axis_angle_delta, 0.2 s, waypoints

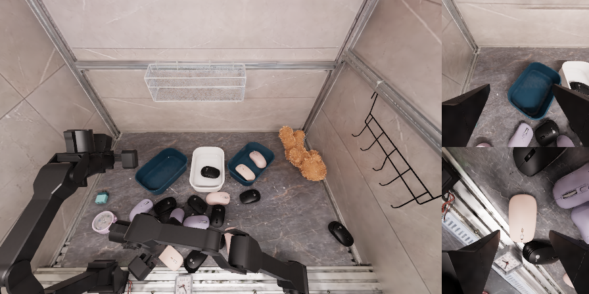R 84 140 85, -1 0 -100, 81 -59 -1, 67. L 356 305 283, 76 -1 -65, 0 -100 1, 86. Camera -48 -56 803, 65 -1 -76, -1 -100 0

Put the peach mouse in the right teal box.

right position: 0.1 0.2 -5.3; rotation: -0.57 0.68 -0.46 0.4; gripper: 6.9
left position: 0.0 0.0 0.0; rotation: -0.14 -0.68 -0.72 0.1
